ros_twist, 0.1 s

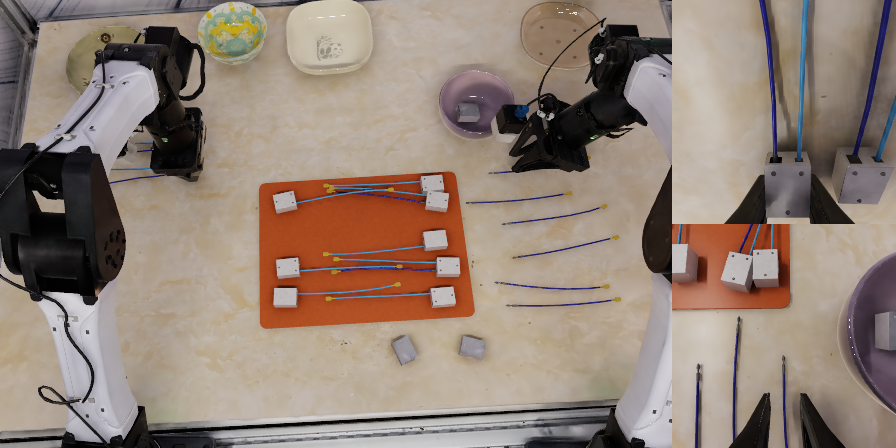R 434 -231 42, -5 56 -83, 100 7 -1, 23. L 434 275 19, -3 -1 -100, 100 3 -3, 24. Camera 6 12 853, 37 4 -93, 1 -100 -4

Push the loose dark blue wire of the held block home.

right_twist: {linear: {x: 0.000, y: 0.000, z: 0.000}, angular: {x: 0.00, y: 0.00, z: 0.00}}
right_gripper: {position: 0.024}
left_twist: {linear: {x: -0.006, y: 0.003, z: -0.001}, angular: {x: 0.00, y: 0.00, z: 0.00}}
left_gripper: {position: 0.000}
